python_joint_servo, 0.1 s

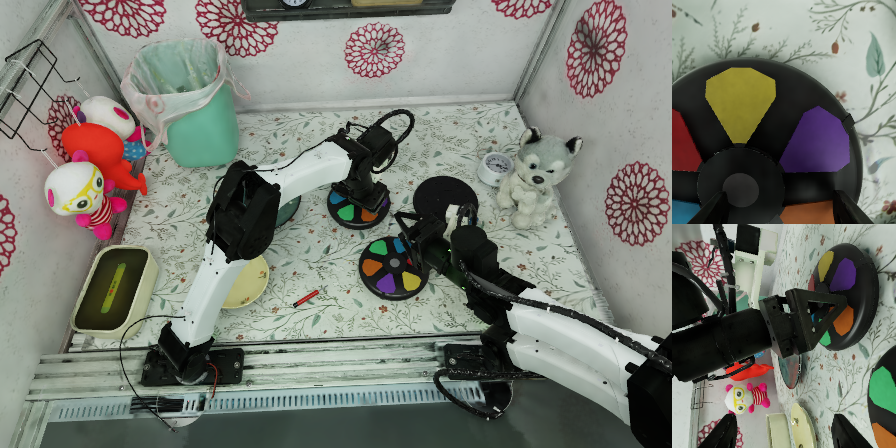R joints 36 44 9 17 -1 86, 238 -128 145, 77 57 -27, -17 -22 -96, 55. L joints -45 134 113 -52 -4 -9, 378 -61 50, 26 -16 -95, -58 -81 -3, 63. Camera -198 -1 832, 55 1 -84, -1 -100 -2
right.servo_j([0.630, 0.775, 0.157, 0.303, -0.014, 1.506])
right.gripper.move(0.055)
left.servo_j([-0.793, 2.347, 1.978, -0.906, -0.072, -0.163])
left.gripper.move(0.063)

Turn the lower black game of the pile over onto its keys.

left.servo_j([-0.789, 2.347, 2.023, -0.986, -0.070, -0.159])
left.gripper.move(0.064)
